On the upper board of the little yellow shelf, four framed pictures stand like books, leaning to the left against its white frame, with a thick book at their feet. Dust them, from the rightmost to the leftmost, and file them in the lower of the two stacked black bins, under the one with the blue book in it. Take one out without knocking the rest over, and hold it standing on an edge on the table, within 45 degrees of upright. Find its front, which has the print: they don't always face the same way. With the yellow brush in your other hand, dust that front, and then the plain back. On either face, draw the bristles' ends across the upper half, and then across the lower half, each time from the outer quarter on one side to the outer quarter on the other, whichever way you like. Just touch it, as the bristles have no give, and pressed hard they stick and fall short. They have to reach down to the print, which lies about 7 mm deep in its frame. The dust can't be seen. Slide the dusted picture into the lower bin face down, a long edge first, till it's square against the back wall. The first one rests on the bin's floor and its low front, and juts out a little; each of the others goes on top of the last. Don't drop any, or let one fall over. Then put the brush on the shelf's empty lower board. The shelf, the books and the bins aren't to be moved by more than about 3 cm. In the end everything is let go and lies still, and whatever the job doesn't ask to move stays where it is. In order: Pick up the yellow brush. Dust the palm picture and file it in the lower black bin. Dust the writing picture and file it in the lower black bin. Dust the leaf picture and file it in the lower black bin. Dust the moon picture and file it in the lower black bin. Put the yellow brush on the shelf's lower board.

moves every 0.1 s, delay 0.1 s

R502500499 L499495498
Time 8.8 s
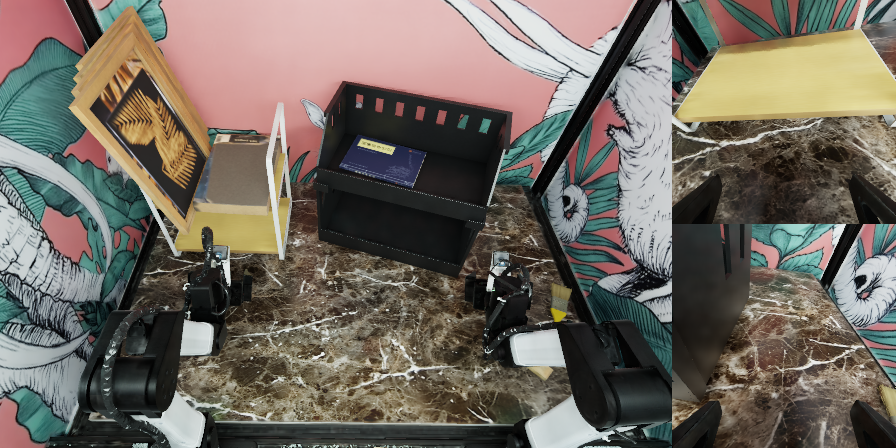C550 R599703383528540587595478479092 L434704385491545589599514502093

R504500498500501501500 L498491496501500499500
R507501497499501502500 L496482494503500498500
R510501495 L495474492505500497500
R512500493499502503500 L493470489506500496500
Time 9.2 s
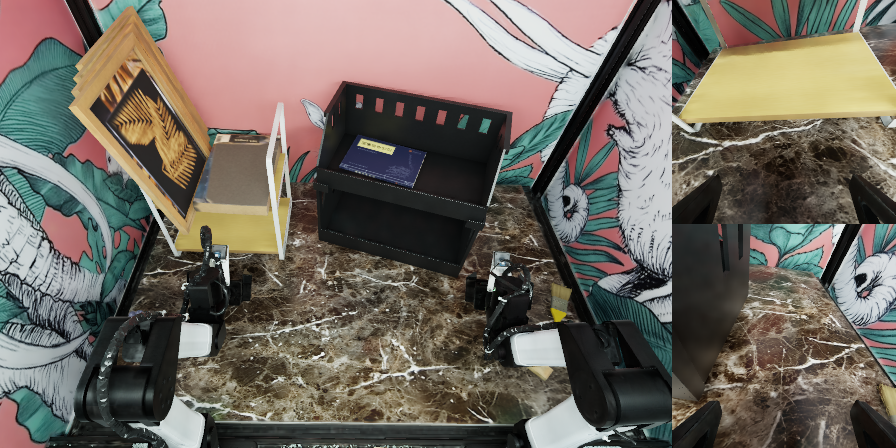C550 R600703383528541587595479479092 L434701384491544589599514503093

R512498493500502503500 L493471487505500495500
R513497493500502504500 L493471486505500494500
R515498492500502505500 L493470485505501493500
R516499491499503505500 L493469485505501493500
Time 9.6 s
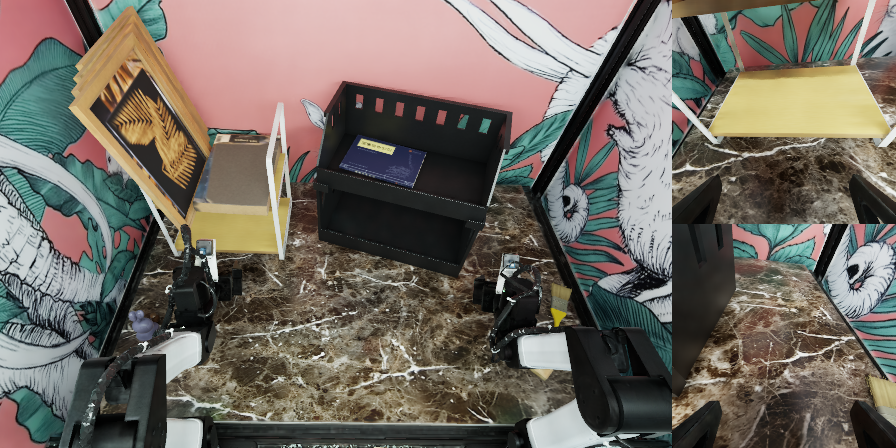C550 R605704381530543585595480477092 L431689382491536593599510505093

R516500490499503506500 L493469485505501493500
R516500490499503506494 L494468486505502492489
R516501489499503506494 L493465488506502492489
R516502489499503506491 L493459492507502492485
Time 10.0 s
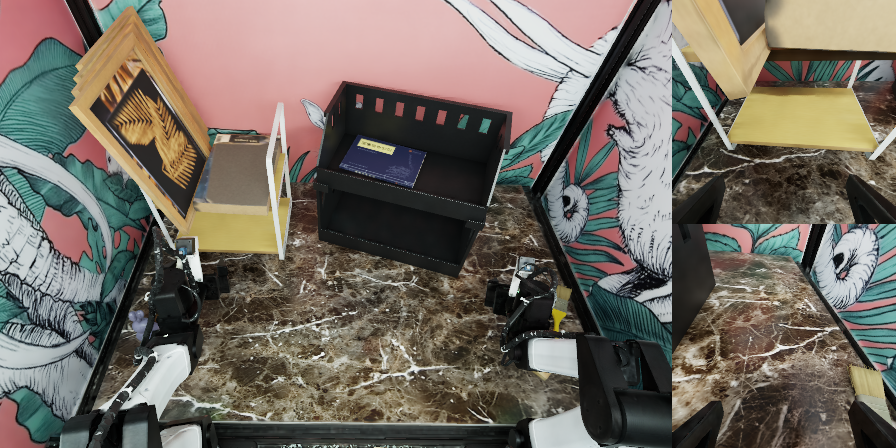C550 R611704378533545583595483472088 L427679377492530595600504507085

R516502489499502506494 L493453495508503492491
R517501490499503507492 L493451497508503492487
R516501490499503507495 L493452497508504492491
R515500490499502506492 L494453497507504492486
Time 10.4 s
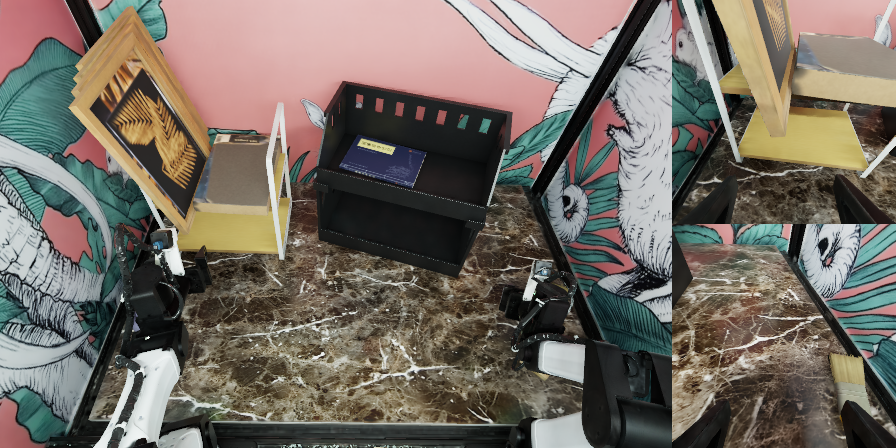C550 R618705375534549580594486468078 L423666375493523597600496508068

R516500490499502506495 L493453498507504493491
R516499491499502506492 L493451499508504493487
R515499491499502506495 L493450500508504493491
R514498493500502506493 L493450500508505493488
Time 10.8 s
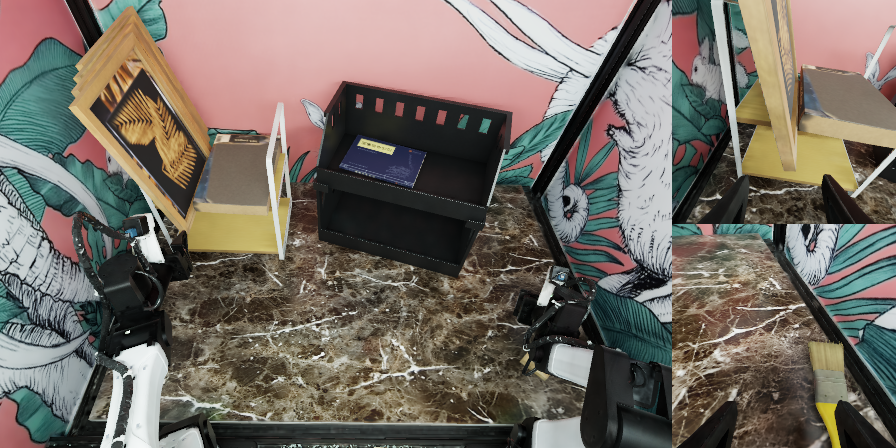C550 R625706370536553577593490464068 L418653375495517598599489507051

R515496494501502505495 L493451501508505493492
R515494496501501505500 L492454502507505494500
R514492497501501504500 L493457503506505494500
R509490501502500502500 L497469502504505495500
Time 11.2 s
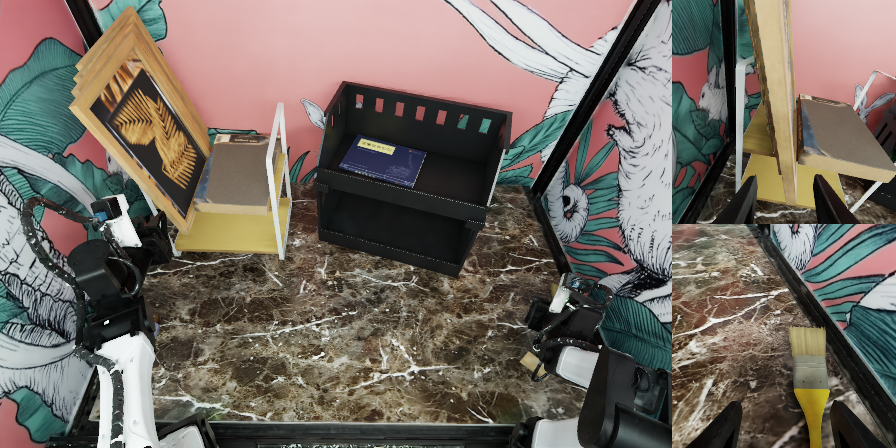C550 R630708366536557574591495460062 L414639375497509600598483505041

R508489503503499502500 L498471502504504496500
R508490502502499502500 L498474501504504496500
R509490502 L496474501504503497500
R508489503502500501500 L496474501504503498500
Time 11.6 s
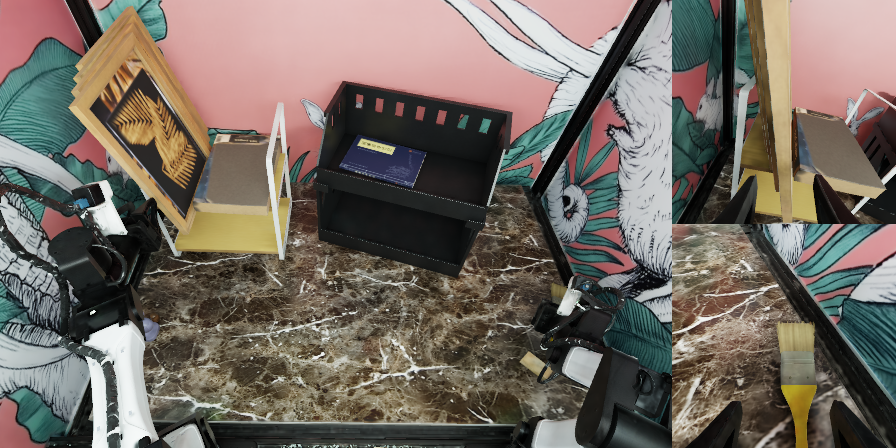C550 R633709364535559573591497458062 L412632376499506600598478502041

R506489504 L497476501504503499500
R506489504 L498479501504503499500
R506488504503499500500 L498481500503502499500
R505489504503499500500 L500483499503502499500
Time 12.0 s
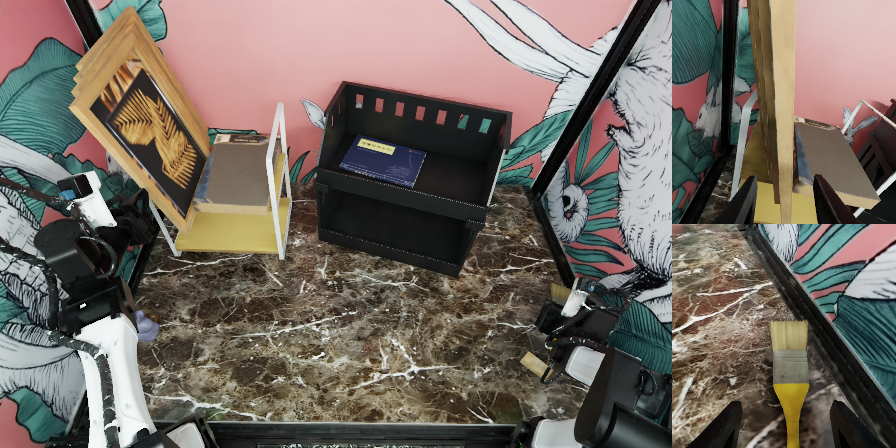C550 R634709364535560572590499457062 L410628377501504600597476500041

R505488505503499500500 L499482499503502500500
R505488505503499499500 L499482499503502500500
R506488505503499499500 L498482500503502500500
R506488505503499499500 L499484500503502500500
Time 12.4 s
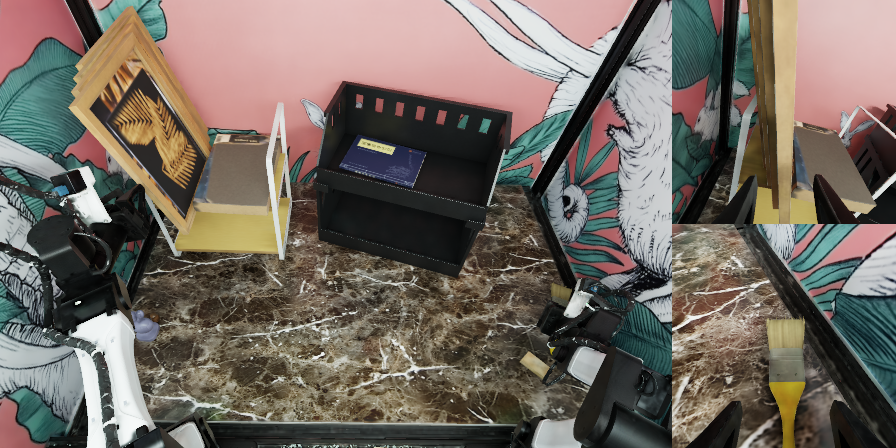C550 R635709363535561572590499457062 L410625377501503600597475499041

R504488506503499499500 L500487499
R503488507503499499500 L500489499
R502488506503499499500 L500490499
R502488506503499499500 L500490499
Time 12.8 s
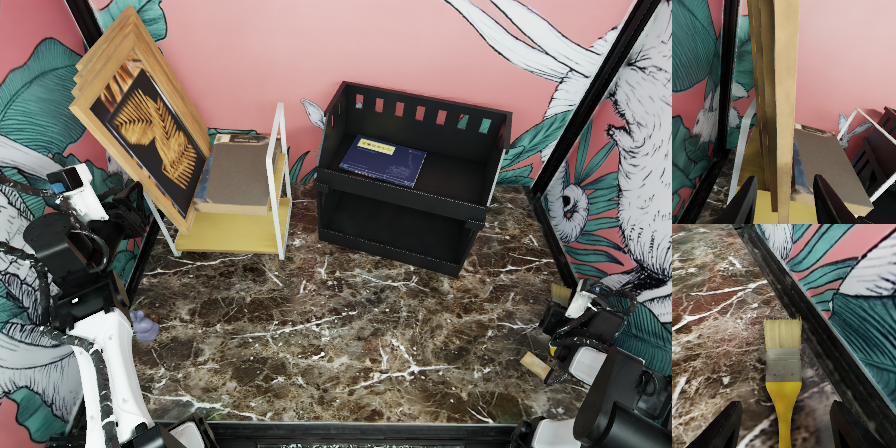C550 R636709363535561572590500457062 L409624378502502600596474499041

R502489506503499499500 L500489499
R501493504 L501490499
R501498501 L501494499
L500498499
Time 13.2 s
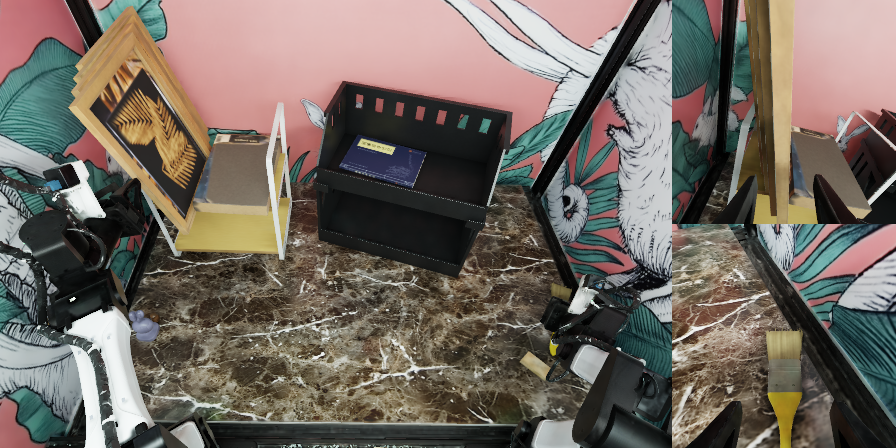C550 R636706364534558574591500458062 L409622377503501600597474498041

hold
hold
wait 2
R504508510501499499500 L499497509502499501500
R508515520502499498500 L497495517503499502500
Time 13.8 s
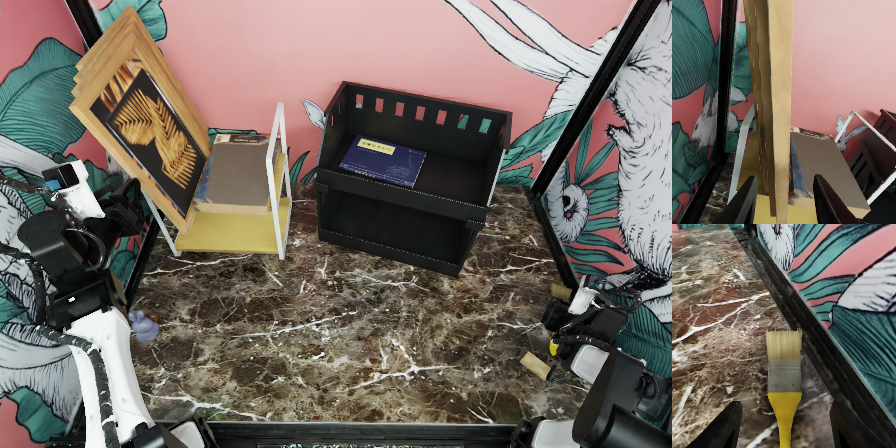C550 R636706364534558574591500458062 L409621377503501600597474497041

R511521526504499497500 L497494528503498502500
R513519529506500496500 L498492533504498502500
R510517523505500496500 L499490530504498502500
R507518517503500498500 L498490526504497502500
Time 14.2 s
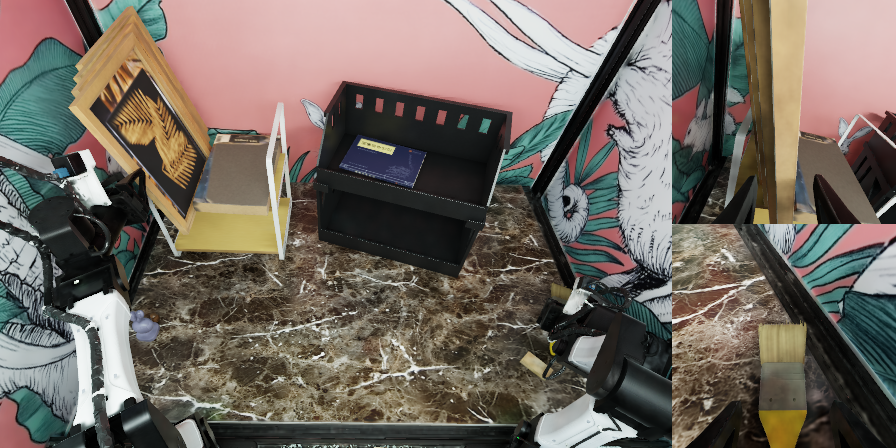C550 R639716369533561572591500458062 L409622386504501600597474496041

R505510510503500498495 L499491518503497502487
R502506505502501499495 L500493512502498502487
R499506501500501500460 L500494506502498502465
R498506500499501500460 L500494503502499502472
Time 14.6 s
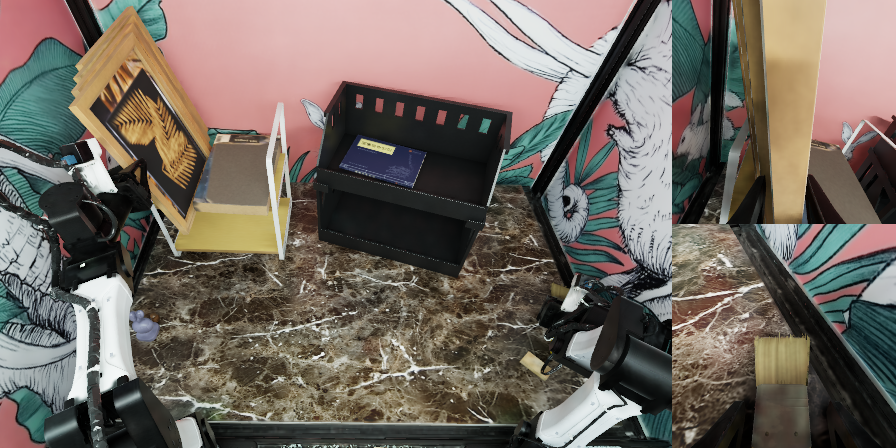C550 R641718372534558574591500459049 L409622391503500600597475497021

R498506499499501500460 L499495503502498501487
R498506499499501500463 L499495502502498501487
R498506499499501501463 L499495502502499501487
R498506498499500501463 L499495503
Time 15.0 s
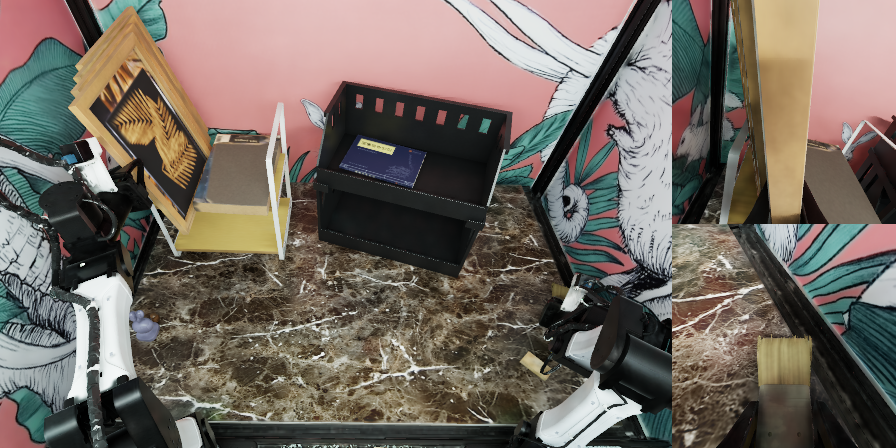C550 R641718373535557575591499458037 L409622391503500600597475497014

R497493496 L502487501504498504490
R496479494 L504478499506498506490
R494467490 L506465495508498509490
R493456488 L508453492510498511490
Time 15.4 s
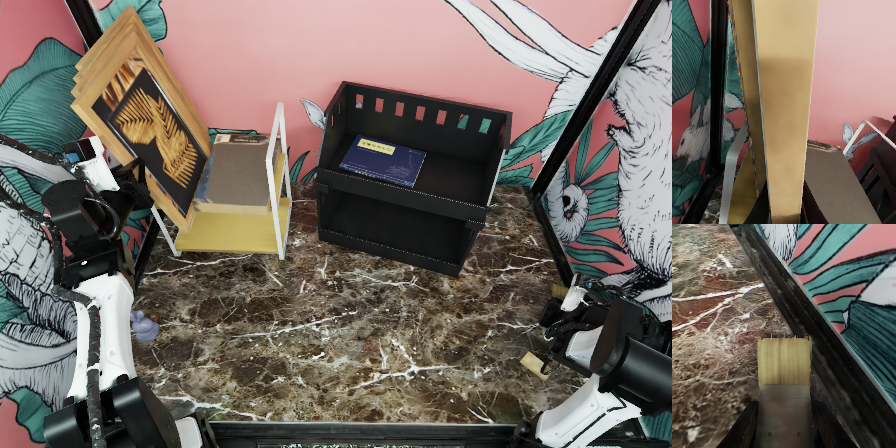C550 R640716372534558574591499458037 L409622392503500600597476497014

R489457486499497500490 L509441491511499513490
R485465484497495499490 L509432490512499514490
R479471484495490498490 L510428485513499512490
R474473485495487497490 L513431480512500509490
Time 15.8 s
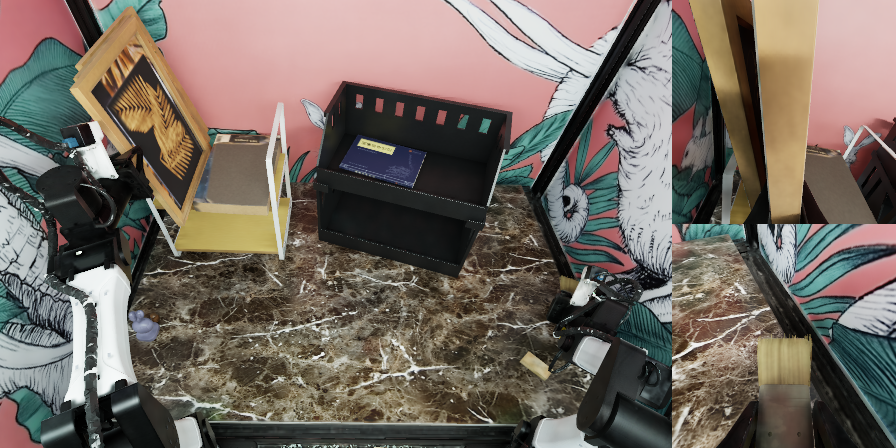C550 R638703368535556575591498459037 L411613392502500600598482498014

R468473486495483496490 L516438473511501505490
R464473488495480495490 L518441466510501502490
R460474489495478494490 L521442459511502499490
R458474489495476493490 L523438452512502497490
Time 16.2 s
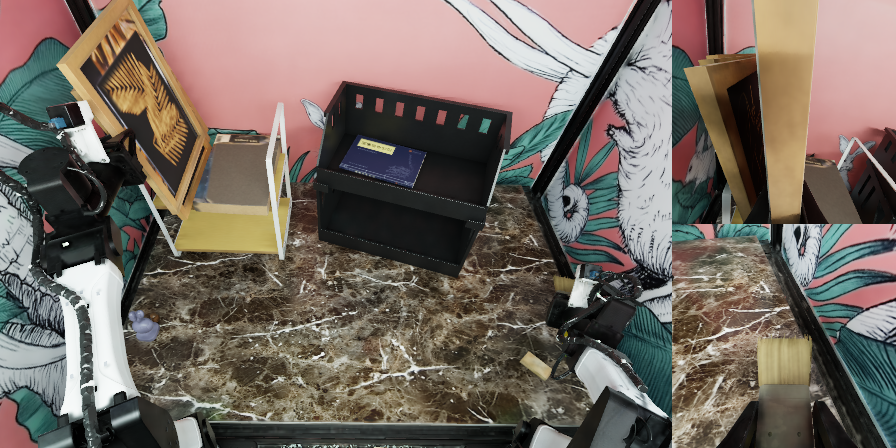C550 R630695364527557577596492472037 L413603389502498600598483498014

R469482492496482495490 L521443459513502499490
R469482491496482495490 L522444457513503498490
R465482491495481495490 L523447456511503497490
R458477489495477494490 L526452452509504494490
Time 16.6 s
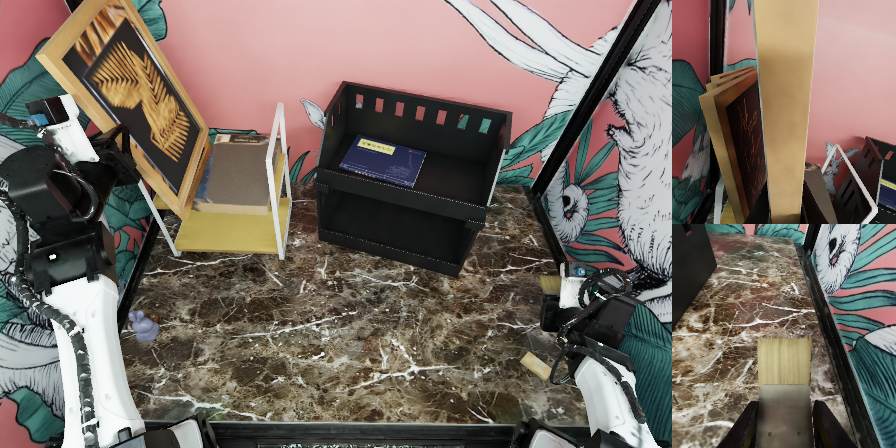C550 R621690362517560578598486489037 L417595381502496600597477497014

R455472488496475494490 L528452448508505493490
R456475486496475494490 L532455445507507493490
R455479485495475494490 L534458445506509492490
R455482484494475494490 L536466447504511491490
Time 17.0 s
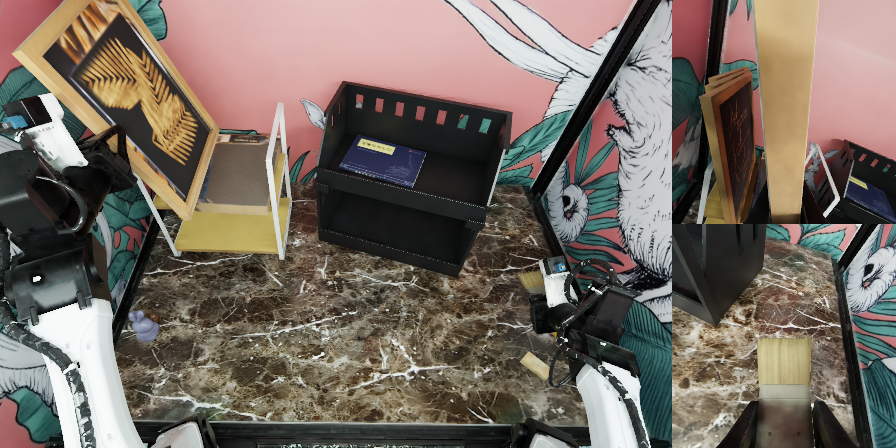C550 R609683360503562578597480512037 L422587370503496600594467495014

R456482483495475494490 L536474449501512490490
R458482483496475494490 L537483452498515488490
R459482483497476494490 L539489455495517486490
R460483483499475494490 L542497459492519486490
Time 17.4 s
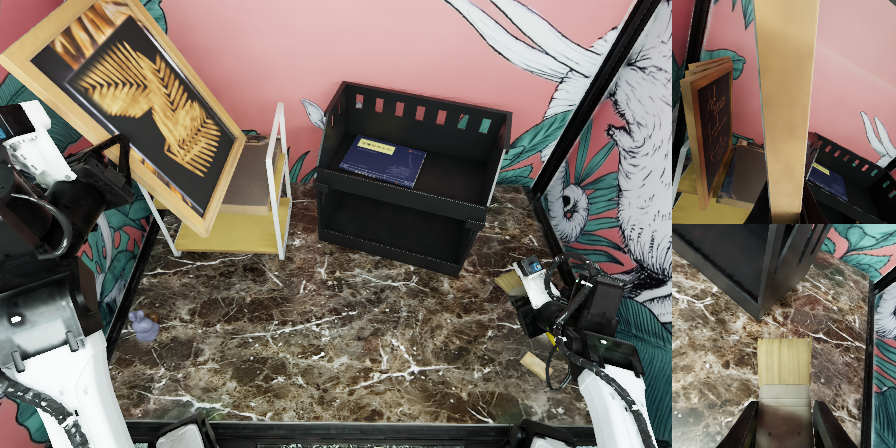C550 R596679357489566574590474535037 L431582357512498599589455488014

R462484484500475494490 L545502463491521485490
R464485484502475494490 L545508467490521486490
R465485486503474494490 L543512470488521486490
R466485487504473494490 L541515474488520486490
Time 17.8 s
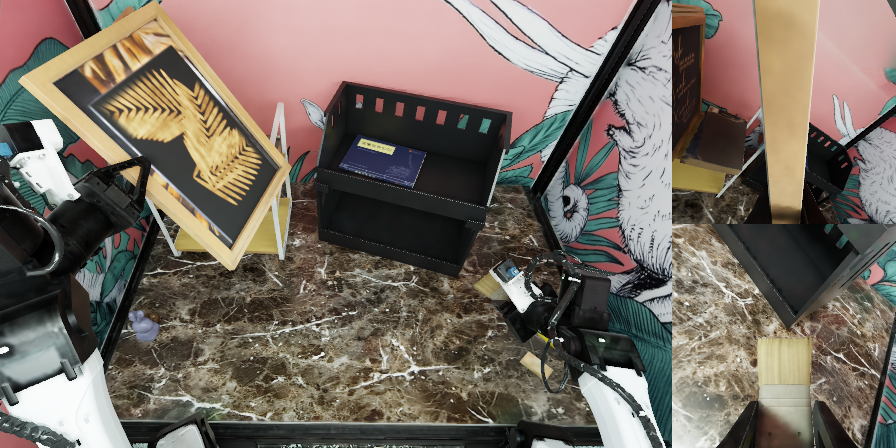C550 R586676354477568569577469556037 L440585349528507596578440482014

R467484487505473494490 L539516475488519487490
R467484488506472494490 L538518477487519488490
R467486488506472494490 L535521479487518489490
R468488490506472494490 L532523482486516490490
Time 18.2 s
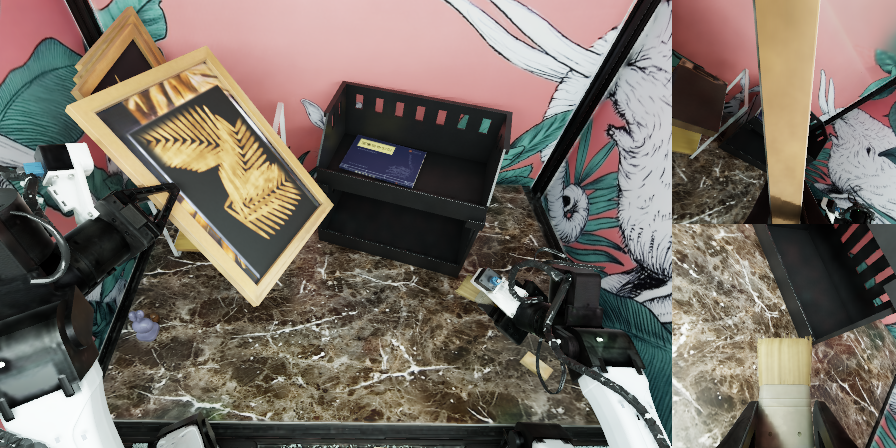C550 R577673352465567565559462571037 L449591343543517589567428481014

R469489490506473494490 L530524484486515490490
R470488491507473494490 L528528486486513492490
R470487491507473494490 L525531488485511493490
R470486493507473494490 L523533489486508495490
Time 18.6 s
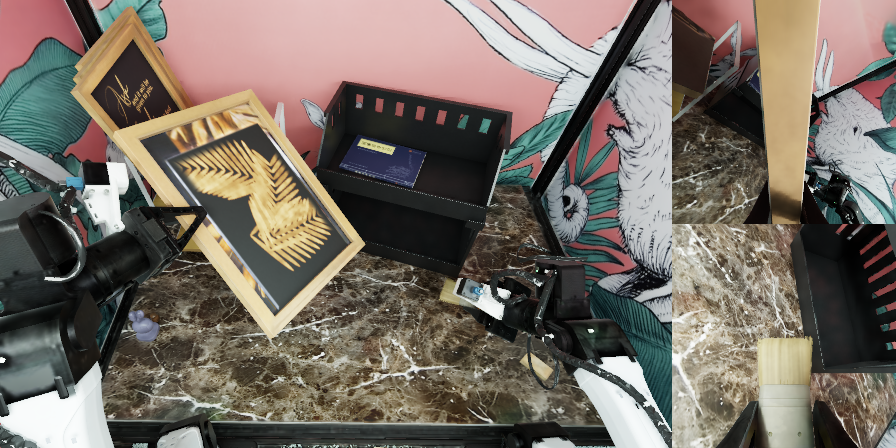C550 R568672351455568558536455582037 L457600340555526579559420486014

R471487493507474494490 L520533491486506497490
R471488494507475495490 L518535493487504499490
R471489494507475495490 L516535494487503500490
R470488496507476496490 L514537497487502502490
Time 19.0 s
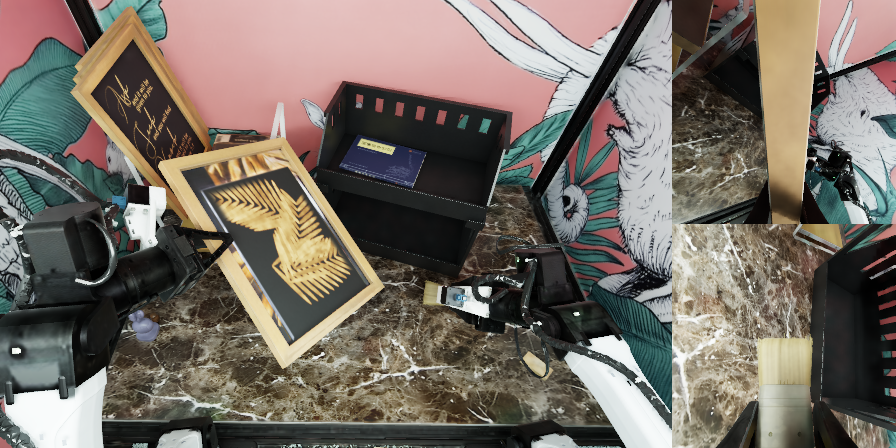C550 R559672352447570549512449585037 L463611338561539569557418496014

R469486498507477496490 L512537498488501503490
R467487500507478496490 L512537499488500504490
R466488502508479497490 L511538499488500504490
R466489504508481497490 L511538501488499504490
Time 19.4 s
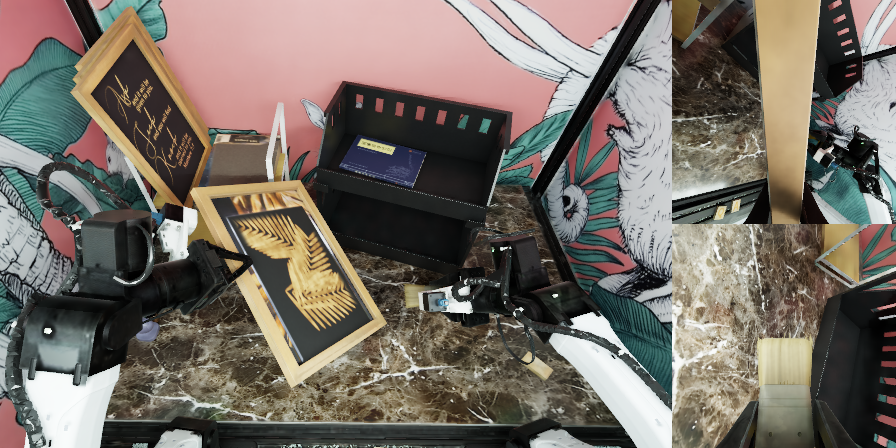C550 R549671353442572539490446584037 L468625338560554560562422508014

R466488506509483498490 L510538503488499504490
R464487508509484498490 L510538505488498504490
R463488511509484498490 L510537508488498503490
R462489512509485498490 L511536510488497503490
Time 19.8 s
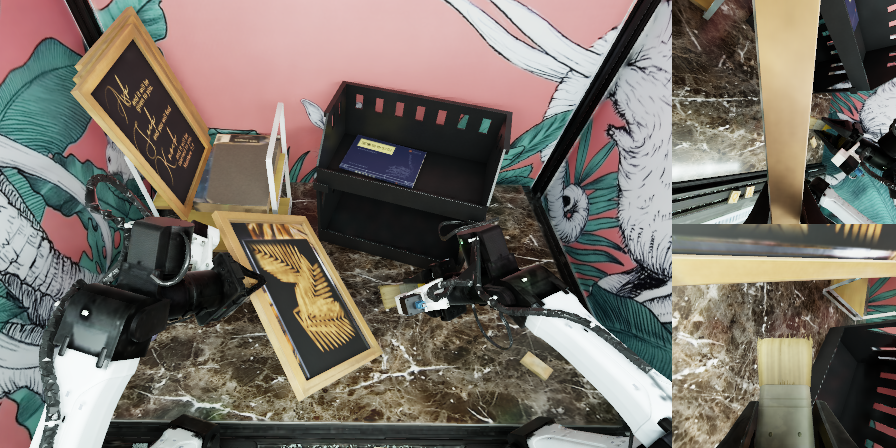C550 R537672355438572531473443578037 L471639338555567550568430520014

R461491512509485498490 L512534511489497502490
R461491511509485498490 L513532510491496501490
R461490512509485498490 L512529508492496500490
R461490513509485498490 L510527506493496499490
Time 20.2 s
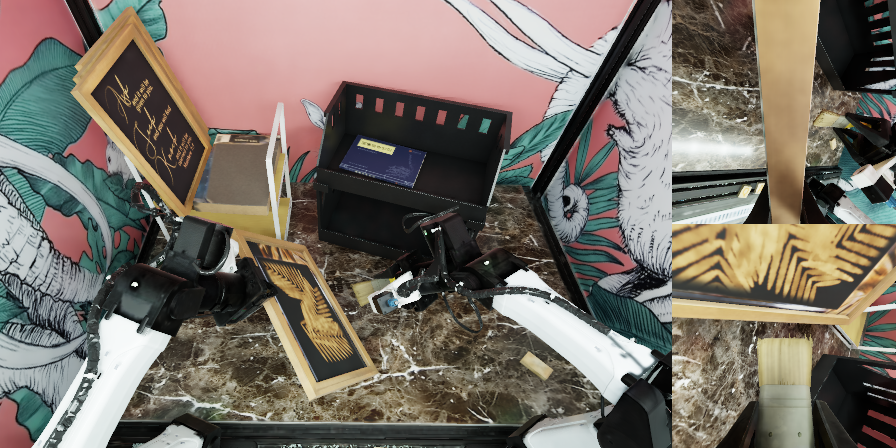C550 R524673359436573525459441569037 L474652341547578540573440532014

R461490512509485498490 L509526505493497498490
R461491511508485498490 L506524500494498498490
R461492510507485498490 L504523496495499498490
R462493510507485498490 L504518495497500497490
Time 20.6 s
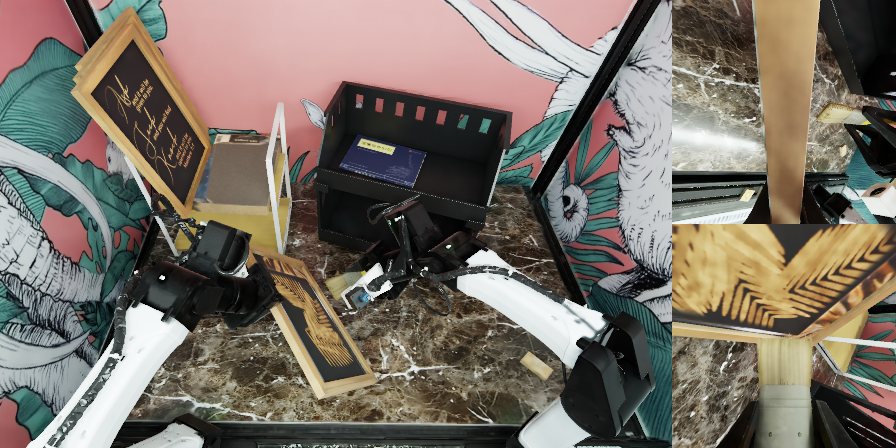C550 R510673364435573520448438558037 L475662342544583535573445540014

R463494508506484497490 L504515495498500497490
R465496507504485497490 L504510495499501496490
R467496506503486497490 L504507494500501496490
R480496501501489497490 L503503494500501496490
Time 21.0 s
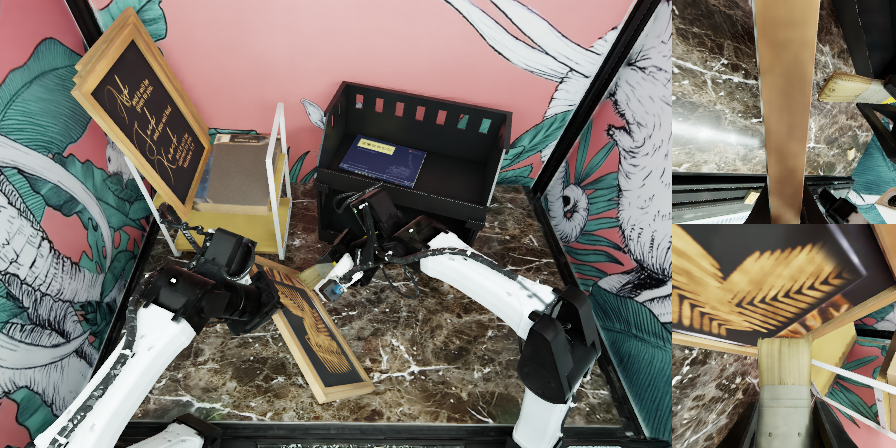C550 R495673369433573516439435545037 L475668342542585532574448543014

R484496499500491497490 L502503492499501497490
R487495497500492498490 L501502492498501497490
R486494498500493499490 L501504491497501498490
R490497496499494498490 L501504490496501498490
